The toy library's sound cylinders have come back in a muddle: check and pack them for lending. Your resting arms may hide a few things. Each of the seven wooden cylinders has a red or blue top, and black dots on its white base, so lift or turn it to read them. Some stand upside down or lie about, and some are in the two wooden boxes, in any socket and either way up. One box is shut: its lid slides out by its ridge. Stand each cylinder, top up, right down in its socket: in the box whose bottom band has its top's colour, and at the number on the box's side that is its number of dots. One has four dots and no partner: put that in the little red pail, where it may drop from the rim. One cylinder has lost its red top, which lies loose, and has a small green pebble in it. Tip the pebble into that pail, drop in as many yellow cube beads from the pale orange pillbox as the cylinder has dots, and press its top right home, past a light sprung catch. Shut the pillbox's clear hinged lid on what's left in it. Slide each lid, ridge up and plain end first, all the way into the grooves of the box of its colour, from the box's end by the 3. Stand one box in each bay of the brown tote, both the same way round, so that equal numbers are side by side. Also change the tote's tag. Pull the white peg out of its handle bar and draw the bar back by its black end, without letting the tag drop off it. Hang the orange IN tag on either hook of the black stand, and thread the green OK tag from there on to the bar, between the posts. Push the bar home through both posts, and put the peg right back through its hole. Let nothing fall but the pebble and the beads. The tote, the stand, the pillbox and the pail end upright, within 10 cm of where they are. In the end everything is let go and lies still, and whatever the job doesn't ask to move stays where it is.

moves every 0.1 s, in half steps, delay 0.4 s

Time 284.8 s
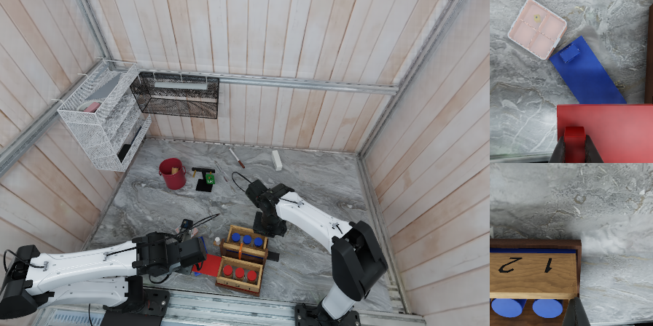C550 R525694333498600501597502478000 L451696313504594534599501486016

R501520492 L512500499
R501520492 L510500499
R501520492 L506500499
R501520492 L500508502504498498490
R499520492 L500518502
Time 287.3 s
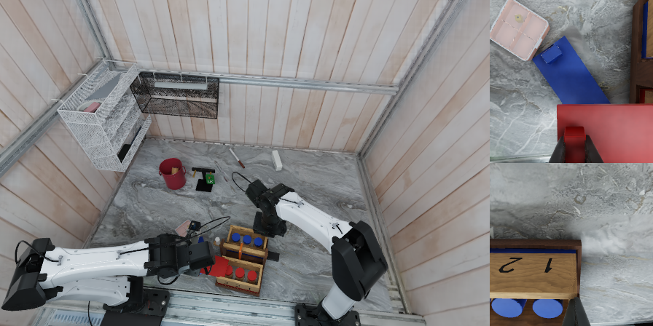C550 R525694333498600501597502477000 L456698311504594534599501486016

R501520492 L496500500
R501520492 L496500500
R501520492 L502502500500500498490
R501520492 L510506497500500496490
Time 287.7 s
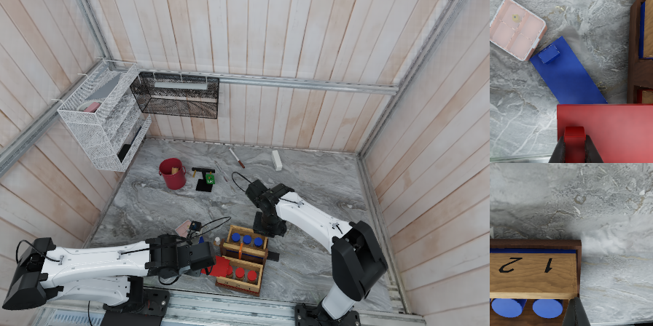C550 R525694333498600501597502477000 L457698311505594534599500485016

R501520492 L510506497500500496514
R501520492 L508506497500500496512
R501520492 L504504498500500498509
R501520492 L496506496
R501520492 L494506497
R501520492 L494506497
R501520492 L489514495
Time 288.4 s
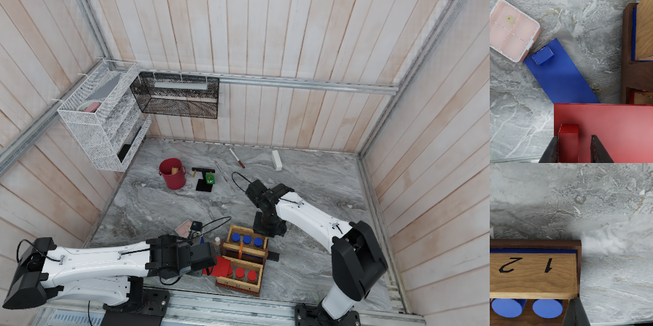C550 R525694333498600501597502477000 L459698311507594534599497486027

R501520492 L485520494
R501520492 L485518496
R501520492 L492508497
R501520492 L502498498
R501520492 L507498495
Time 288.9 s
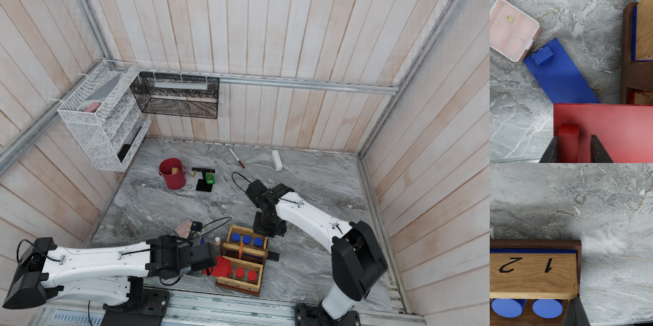C550 R525694333498600501597502477000 L458700311507594534599498486027

R501520492 L511496495
R501520492 L518492496500500500500
R501520492 L522490496
R501520492 L526490495
